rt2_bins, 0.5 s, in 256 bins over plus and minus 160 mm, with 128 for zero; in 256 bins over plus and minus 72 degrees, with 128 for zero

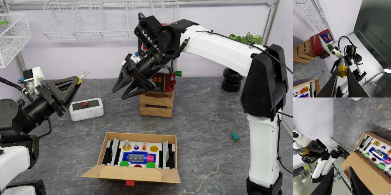R 243 74 268, -16 74 -66, 13 -64 -76, 36. L 232 196 310, 62 -72 31, -51 -7 86, 19. Camera -357 22 678, 81 -3 -58, -4 -100 0

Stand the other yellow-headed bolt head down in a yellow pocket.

0 139 152 150 146 131 130 157 128 128 128 128 128 128 238
